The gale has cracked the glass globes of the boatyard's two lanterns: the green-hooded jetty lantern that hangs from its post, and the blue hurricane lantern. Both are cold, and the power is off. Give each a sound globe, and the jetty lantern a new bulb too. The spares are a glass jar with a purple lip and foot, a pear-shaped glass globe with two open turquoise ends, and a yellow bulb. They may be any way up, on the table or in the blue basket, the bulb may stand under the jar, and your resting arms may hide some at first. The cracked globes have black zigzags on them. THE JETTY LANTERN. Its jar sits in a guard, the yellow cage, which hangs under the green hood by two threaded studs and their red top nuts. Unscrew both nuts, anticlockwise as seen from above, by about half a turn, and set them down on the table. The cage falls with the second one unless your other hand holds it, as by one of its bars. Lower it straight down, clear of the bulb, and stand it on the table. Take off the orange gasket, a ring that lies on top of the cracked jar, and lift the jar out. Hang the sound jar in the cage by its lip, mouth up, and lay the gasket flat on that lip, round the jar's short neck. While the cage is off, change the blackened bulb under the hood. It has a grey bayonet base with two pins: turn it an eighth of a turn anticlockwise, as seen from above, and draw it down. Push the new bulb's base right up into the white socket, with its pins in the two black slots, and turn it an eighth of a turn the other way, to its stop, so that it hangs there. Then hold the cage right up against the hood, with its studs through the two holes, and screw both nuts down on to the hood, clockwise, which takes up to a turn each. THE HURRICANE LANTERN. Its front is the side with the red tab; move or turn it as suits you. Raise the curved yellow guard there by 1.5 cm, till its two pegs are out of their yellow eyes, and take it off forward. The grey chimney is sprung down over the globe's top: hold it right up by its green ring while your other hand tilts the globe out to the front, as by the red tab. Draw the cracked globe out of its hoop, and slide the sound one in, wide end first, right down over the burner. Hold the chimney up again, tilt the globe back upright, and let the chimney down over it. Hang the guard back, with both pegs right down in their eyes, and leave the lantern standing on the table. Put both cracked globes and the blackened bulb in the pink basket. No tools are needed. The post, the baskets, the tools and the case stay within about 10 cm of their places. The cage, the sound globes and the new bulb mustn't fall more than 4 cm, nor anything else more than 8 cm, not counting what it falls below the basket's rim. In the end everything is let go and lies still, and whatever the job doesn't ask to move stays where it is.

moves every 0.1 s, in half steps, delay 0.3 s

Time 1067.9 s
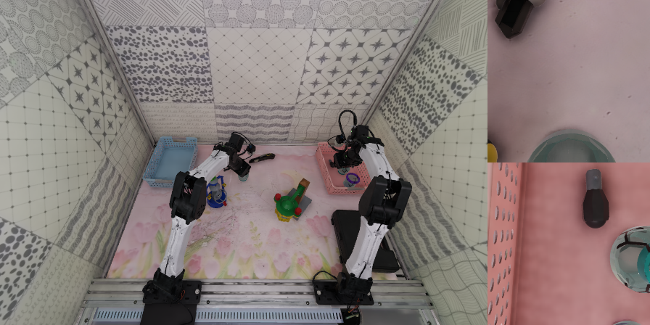C550 R619685410500593537599494515045 L506705411530588535571504429053

R429432497522488505500 L497504497498500500490
R428430494524488506495 L497500497498500500490
R427432490524488506495 L497498497498500500490
R416430480525484508500 L497498497498500500490
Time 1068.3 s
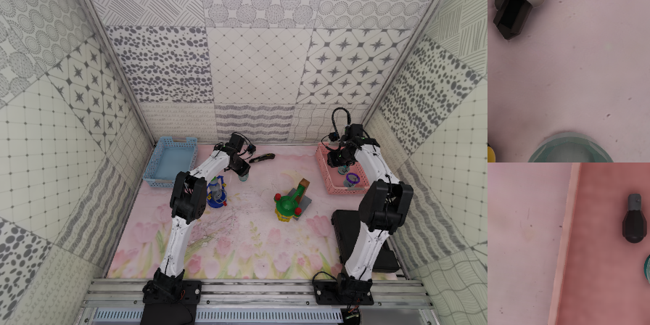C550 R608680408495590543598495521041 L506706411530589535571504429041

R429432489522486507500 L498498499498500500490
R431430487525486508495 L498498499498500500490
R429434481525486508495 L498498499500500500495
R415436468525484510495 L498498499500500500495
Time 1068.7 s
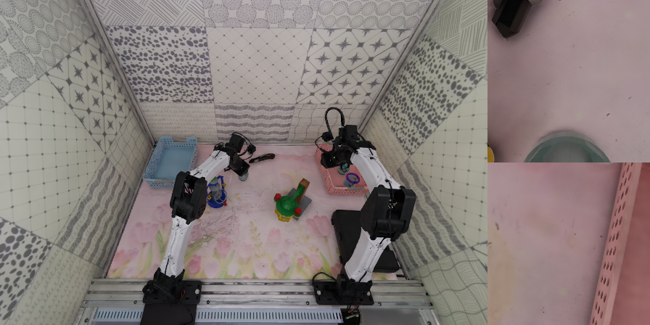C550 R598675405489587548596497528036 L506706410530589535571504429034

R431438478523486509500 L498498500500500500495
R432434478525486510494 L495480495500500502505
R433438474526486512495 L494462491
R419442459524484513500 L491444488503500505500
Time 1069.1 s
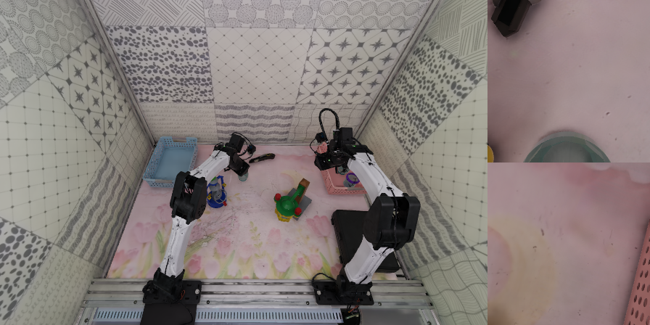C550 R588672400483584552594498535030 L506706410530589535571504429033

R432442470521486511500 L492444494505500503500
R435438471524484513495 L504436474510502508500
R437442464524484513495 L515428455516504513500
R425448449524482513500 L525420436519508518500
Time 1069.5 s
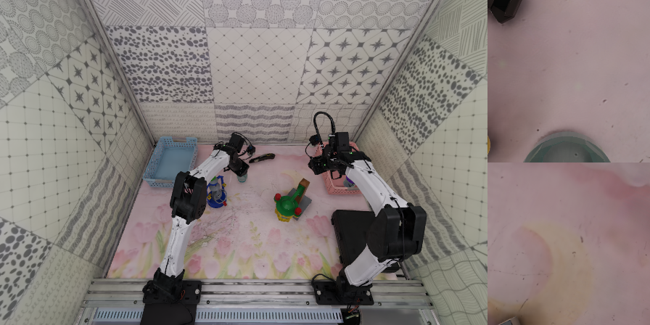C550 R579669394475579555591499542025 L504706408527591531571503430034

R435448463521484511500 L525424450519506512500
R439446462524484514495 L515432453522504513500
R442448457524484514495 L502444450525500518500
R431454441523480517495 L495448439527500524500
